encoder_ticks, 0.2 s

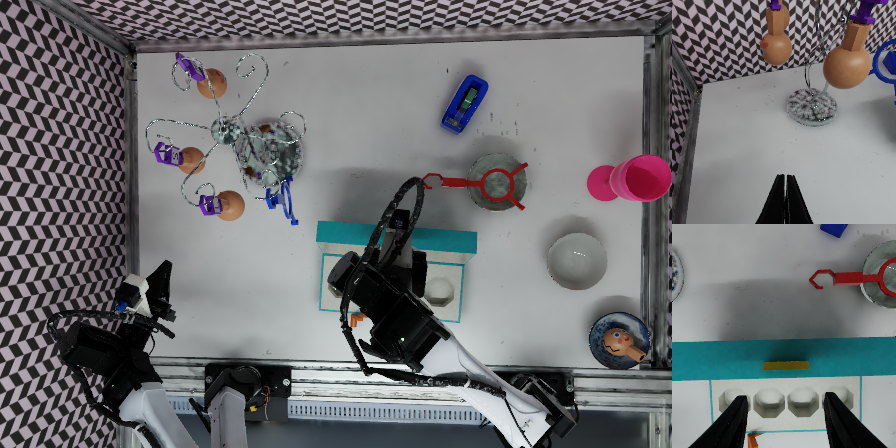R joints 50 111 118 -81 20 51, 309 -23 218, 40 -5 -91, -8 -100 1, 53. L joints 51 63 39 -23 63 44, 276 408 191, 88 -32 -35, -34 -94 0, 0. Camera 377 -4 1071, -2 10 -99, -1 -100 -10
2612,3316,3391,1124,2281,2630,53,2632,2770,2495,1791,2763,2549,0

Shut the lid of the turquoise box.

2607,3313,3366,1167,2277,2620,54,2632,2770,2495,1791,2763,2549,0
